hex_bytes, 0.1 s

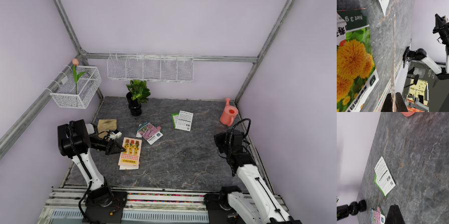R 289 698 416, -5 58 81, 36 77 -53, 0. L -250 784 367, 93 35 -10, 34 -94 -4, 3. Camera 867, 2 76 65, 100 -2 0

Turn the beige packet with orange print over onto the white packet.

8017FB7FE800800800FFF7FF8027FB800800800FFF
